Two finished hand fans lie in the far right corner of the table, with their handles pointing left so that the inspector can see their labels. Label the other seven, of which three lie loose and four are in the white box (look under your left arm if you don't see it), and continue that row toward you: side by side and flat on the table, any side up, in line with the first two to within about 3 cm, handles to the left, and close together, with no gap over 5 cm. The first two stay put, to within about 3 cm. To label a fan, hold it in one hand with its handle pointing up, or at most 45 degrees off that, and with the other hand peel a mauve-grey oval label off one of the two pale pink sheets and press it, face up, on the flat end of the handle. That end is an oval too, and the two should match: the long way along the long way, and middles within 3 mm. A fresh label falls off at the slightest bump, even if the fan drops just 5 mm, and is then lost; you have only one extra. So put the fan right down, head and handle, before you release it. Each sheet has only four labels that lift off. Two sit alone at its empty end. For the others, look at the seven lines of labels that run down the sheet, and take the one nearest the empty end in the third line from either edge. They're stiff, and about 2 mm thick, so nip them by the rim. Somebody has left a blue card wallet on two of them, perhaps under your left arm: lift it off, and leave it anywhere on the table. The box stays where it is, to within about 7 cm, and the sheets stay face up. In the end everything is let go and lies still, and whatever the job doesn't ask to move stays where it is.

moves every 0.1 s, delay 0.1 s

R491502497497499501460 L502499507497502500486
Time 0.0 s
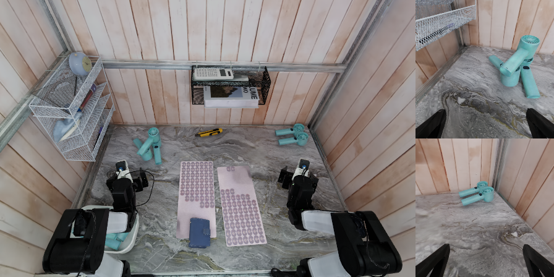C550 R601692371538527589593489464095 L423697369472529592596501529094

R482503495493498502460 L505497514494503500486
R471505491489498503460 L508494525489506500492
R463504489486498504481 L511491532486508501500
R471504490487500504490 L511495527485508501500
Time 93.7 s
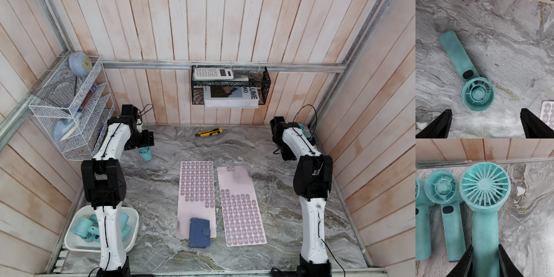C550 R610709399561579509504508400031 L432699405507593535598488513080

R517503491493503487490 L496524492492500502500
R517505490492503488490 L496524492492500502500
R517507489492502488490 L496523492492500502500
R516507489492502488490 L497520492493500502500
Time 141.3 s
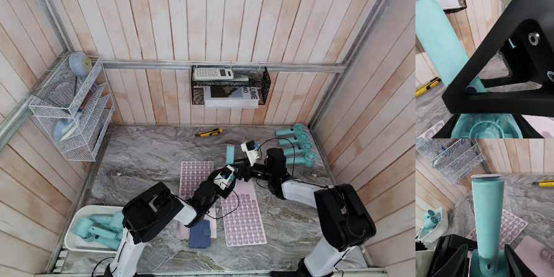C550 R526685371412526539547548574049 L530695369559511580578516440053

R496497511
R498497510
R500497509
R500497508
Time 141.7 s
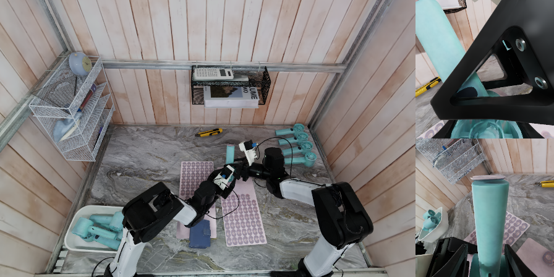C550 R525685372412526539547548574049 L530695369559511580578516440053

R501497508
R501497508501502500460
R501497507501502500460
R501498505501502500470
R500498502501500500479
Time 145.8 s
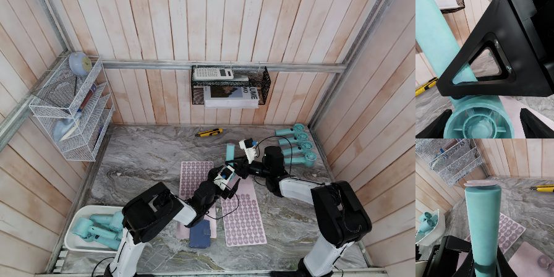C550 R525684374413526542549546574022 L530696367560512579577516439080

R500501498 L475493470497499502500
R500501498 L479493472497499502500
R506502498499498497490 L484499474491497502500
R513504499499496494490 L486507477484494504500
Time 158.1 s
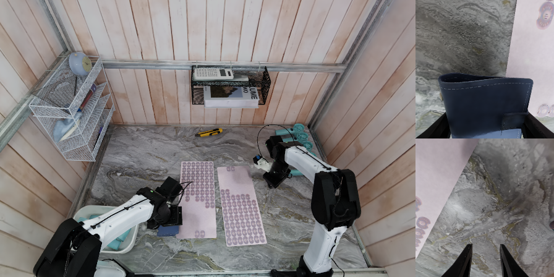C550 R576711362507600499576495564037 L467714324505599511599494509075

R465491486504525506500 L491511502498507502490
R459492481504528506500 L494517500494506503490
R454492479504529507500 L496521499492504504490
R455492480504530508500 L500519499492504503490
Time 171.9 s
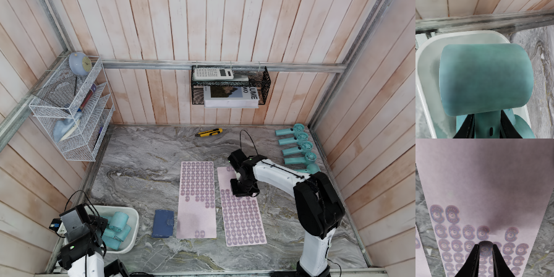C550 R540715352496600506599503514019 L407695312465582545529463588023

R482466496510490503500 L512464507501501496490
R482465499511490503500 L515467506497501493490
R481462500512490504500 L519465506495502491490
R483464501511491504500 L515473504496501493490
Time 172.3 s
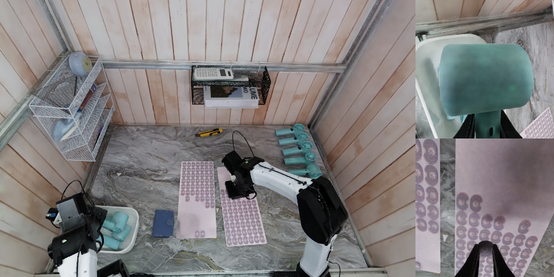C550 R534710349494599511597503526019 L412680317472583548531461587023

R482462502511491504500 L518476504495501491490
R481461502511491504500 L523478504494502489490
R478459500512490505500 L528472508493503486490
R483464500511492505500 L521480506495502489490
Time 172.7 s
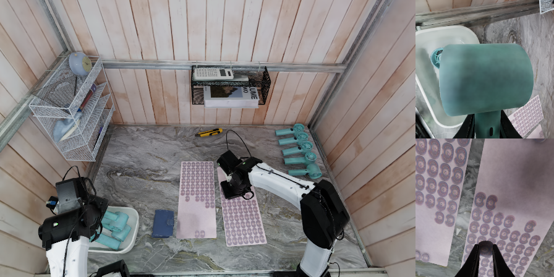C550 R529706348492599514594503533019 L417672319480587545531462587023

R482461500512491505500 L526485506494502487490
R479458500513490505500 L533490506492504484490
R478458500512490505500 L534487508493505484490
R474454499513489506500 L536486511493505482490
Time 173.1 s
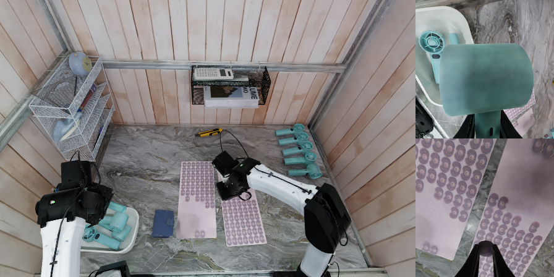C550 R524701346489598518591502541019 L425666323492592539530464589023

R474452498514488507500 L540491511491505480490
R479457499513490506500 L536493508492505482490
R478454497513489506500 L539495509492505480490
R476452498514488507500 L542496509491505479490
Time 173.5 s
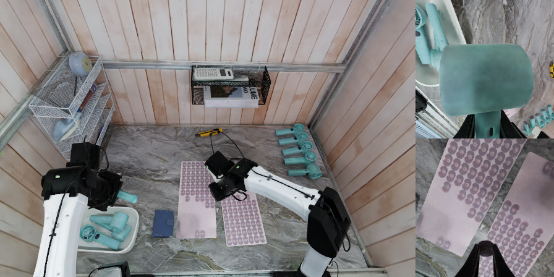C550 R516694345484596523586502551019 L434662328509594532529466590023

R479455499513490506500 L536496507493505482490
R477454497513489507500 L539497510492506480490
R476451497514488507500 L542498510491506479490
R480455498512490507500 L537498509493506482490
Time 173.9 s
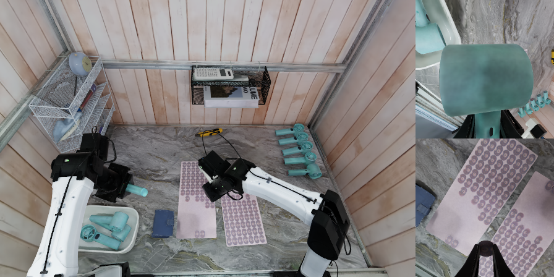C550 R510688343479594528580500560019 L444662333525594525529468590023

R477453497513489507500 L540501510492506480490
R477453496513488507500 L542502511492506478490
R480457496512490506500 L538501511493505481490
R478457495512489506500 L540506512493506480490
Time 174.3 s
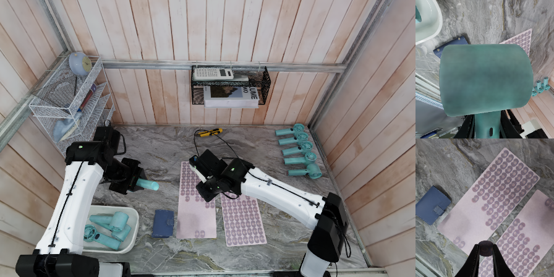C550 R502680342472591532573498569019 L454663337541590515529471591023

R478458496512489506500 L541509513493506479490
R480461497511490506500 L538509512494505479490
R479464497510490505500 L537518511493505480490
R480469497510490504500 L535526508493505481490
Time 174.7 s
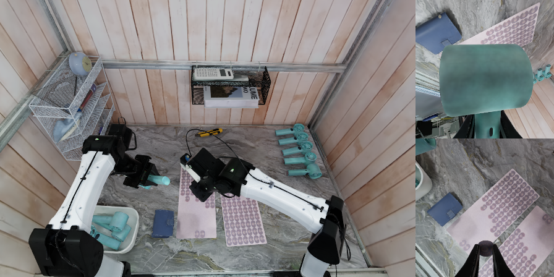C550 R496672340465587536565495576019 L463667342555583508530472591023

R478469497510490504500 L535533507492505481490
R484475497508492504500 L528525505494504484490
R484476498508493504500 L526524506495504485490
R485478499507493503500 L524521505496503486490
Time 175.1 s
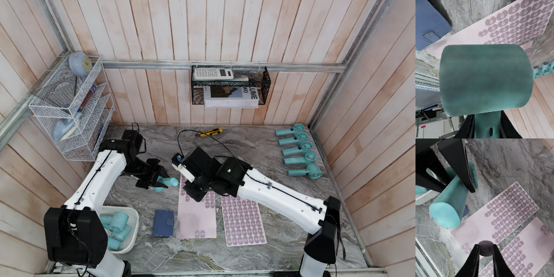C550 R491667339461584537558492581019 L470676345564577501530474592023

R484478499507493503500 L524523503495503486490
R486479499507494504500 L521522501495503487490
R490486499505496502500 L518517500495502488490
R492491501504497502500 L516512499496502489490
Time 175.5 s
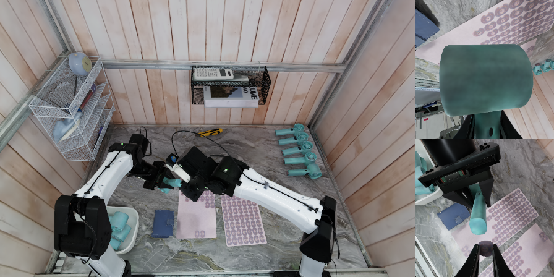C550 R487665338459583537554489584019 L475684348569572497531473591023

R491493503504498501500 L515510497496502490490
R493494502504498501500 L514510496495502491490
R494491502504498502500 L513508494495502492490
R495489502504499503500 L511505493495501492490
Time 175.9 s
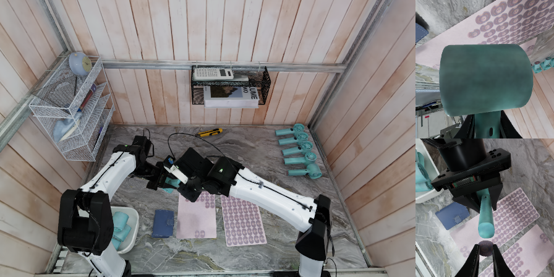C550 R486668339461585536552488585019 L477687349572569497531472591023

R495490502503499503500 L509503492495501493490
R495493503503499503500 L508501491494501493490
R495494503503499502500 L507501491494501494490
R495491503503499503500 L507501491494501494490
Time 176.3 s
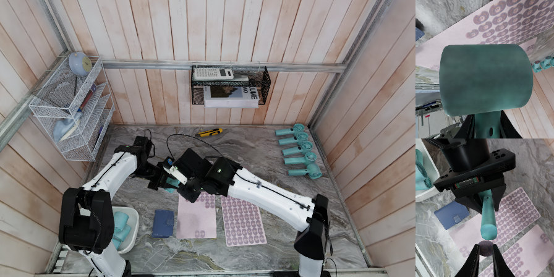C550 R485670339462585536551488585019 L478688350573568497531471591023

R495489503503500503500 L506501491495501495490
R496487502503500504500 L505500492496501496490
R496485502503500504500 L503500494497500498490
R496484502504500505500 L501499497
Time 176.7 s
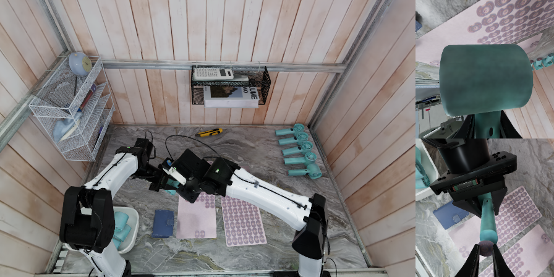C550 R485671339463586535551487585019 L479688348576565494530473591023

R496484502504500505500
R496485502504500504500
R497486502503500504500
R497486501503499504500
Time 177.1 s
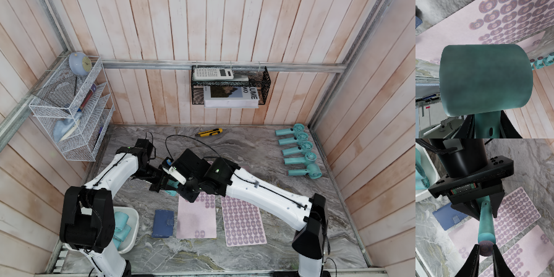C550 R485670339462585536551487585019 L480688347577564493530474592023

R498489500502499503500
R500491499
R501492499
R501494499
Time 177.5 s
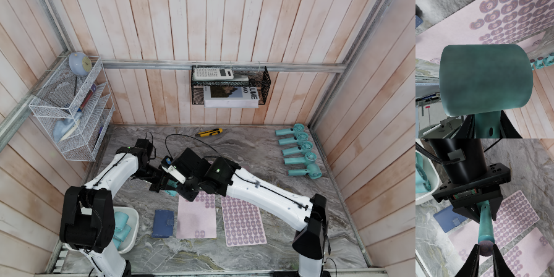C550 R484669340461584537551487585019 L479688347577564493530474592023

R501497499
hold
hold
R500502500
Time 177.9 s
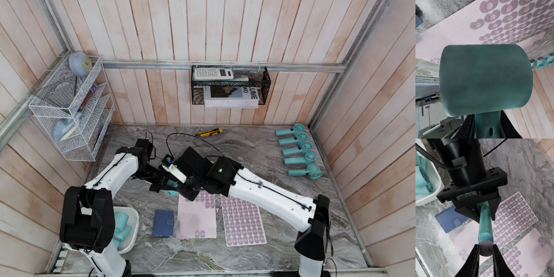C550 R484667339459583538551486585019 L479688347576564493530475592023

R500502500
R500502500
R500502500
R500502500
R500502500
R500502500
R500502500
R500502500
R500505501
R499508502499500498500
R499511502
R499512503498501498500
R499513503498501497500
R499512503498501498500
R499513502498501498500
R499513502498501497500
R499513502498501497500
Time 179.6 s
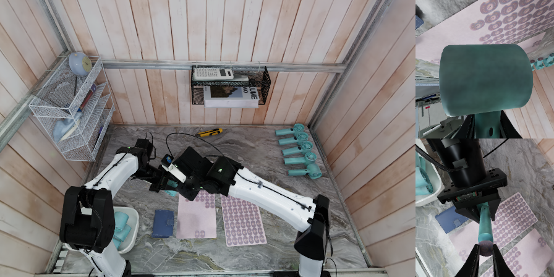C550 R484667340459583538551486585019 L479688347576564493530475592023

R499512502498501497500
R500512502
R501507501
R501502501
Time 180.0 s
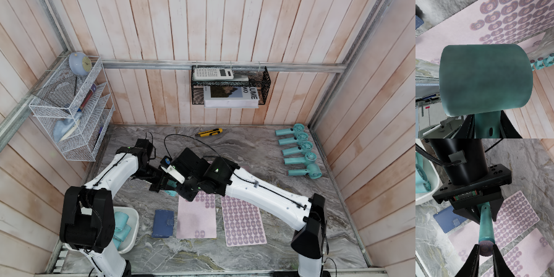C550 R483670340461584537551486585019 L479688347576564493530475592023

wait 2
R501502501
R501504502
R501504502
R500504501
R500504500
R500504500
R500504500
R500504500
R500503500
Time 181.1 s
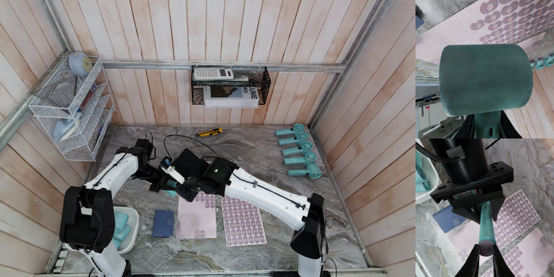C550 R483670340462585537551486585019 L479688347576565493530475592023

hold
L502498500
L502497500
L503497500
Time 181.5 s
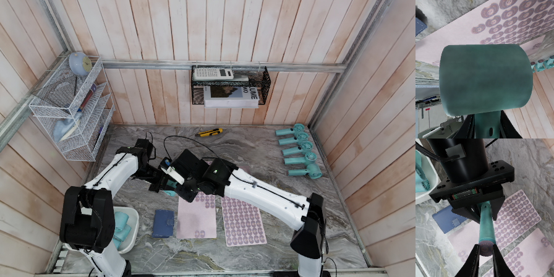C550 R483671340461585537551486585019 L479689347575566493530475592023

L503497500
L503497500
L503497500
L503497500
L503497500
L503497500
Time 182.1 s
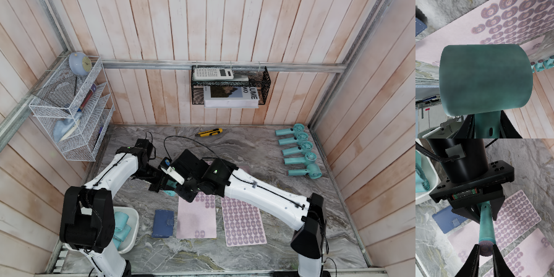C550 R483671340461585537551486585019 L479689347575566493530475592023

L502498500
L502498500
hold
hold
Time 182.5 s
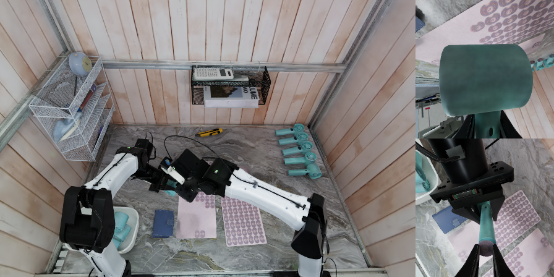C550 R483671340461584537551486585019 L479688347576565493530475592023

hold
R500493500500500501500
R499484499502500503500
R499484499502500503500
R499485500
R499487500 L499502500
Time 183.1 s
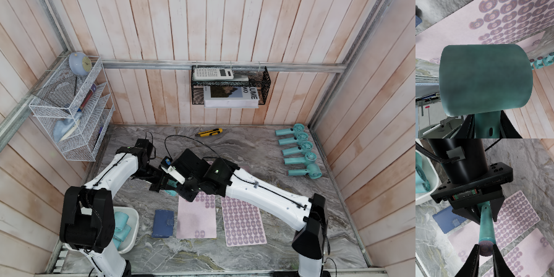C550 R484670340461584537551486585019 L480688347577564493530474592023

R498487500 L498502500
R498487500 L498502500
R498487500 L498502500
R498488500 L498503500
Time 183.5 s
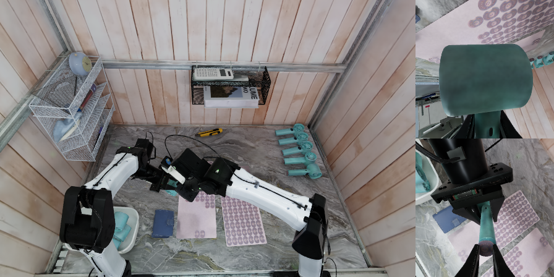C550 R484669340461584537551486585019 L480687347577563493529474592023

R498490500 L497504500
R499492500 L496505500
R500494500 L496505500
R500496500 L496505500
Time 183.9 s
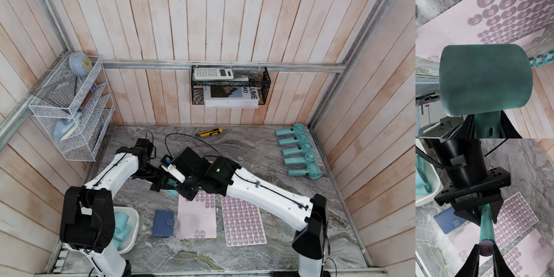C550 R483668340460583538551486585019 L480687347578562493529474592023

R500496500 L496505500
R500497500 L497504500
L497503500
L498502500
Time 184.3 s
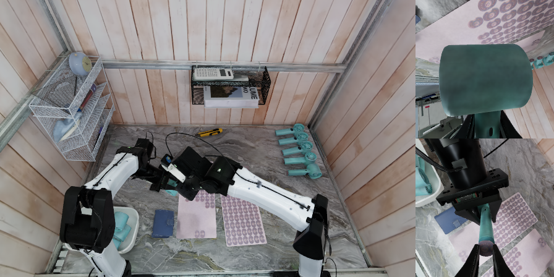C550 R484667340459583538551486585019 L480688348577564493530474592023

L499502499
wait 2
R500503501499500499500
R501506502
R501509502499500498500
R501512500498500497500
R501512500498500497500
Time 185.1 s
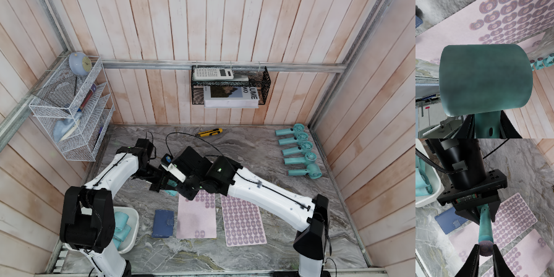C550 R484667340459583538552486585019 L480688347576565493530475592023

R501511500498500497500
R501512500498500497500
R501511500498500497500
R501511500498500497500
R501511500498500497500
R501511500498500497500
R501511500
R500510501
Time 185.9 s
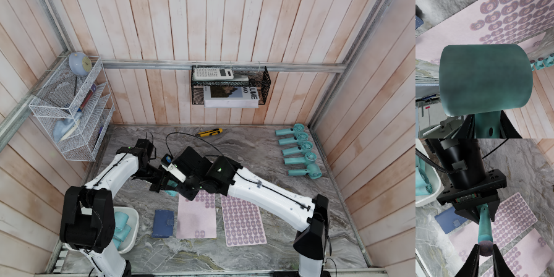C550 R484667340459583538551486585019 L480688347576565493530475592023

R500510501
R500508500
R499504499
hold
